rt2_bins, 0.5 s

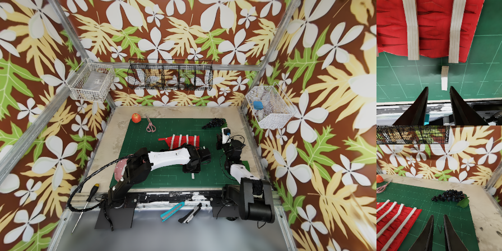R 344 -283 156, 95 24 -21, 24 -97 0, 20. L 153 -101 43, 0 -1 -100, -3 -100 1, 37. Camera -119 -60 880, 60 -3 -80, -2 -100 2

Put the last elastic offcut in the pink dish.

0 128 128 128 128 128 128 203 127 122 117 127 127 130 158
